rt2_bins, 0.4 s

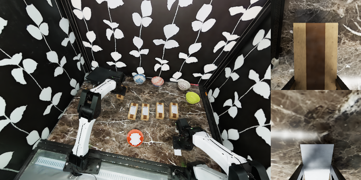R 146 -263 13, -1 0 -100, -3 -100 0, 40. L 524 162 41, 35 -6 -93, -19 -98 0, 57. Camera -61 19 797, 64 2 -77, 7 -100 3

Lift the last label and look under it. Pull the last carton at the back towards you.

0 128 129 139 128 127 128 178 94 129 130 127 127 136 118
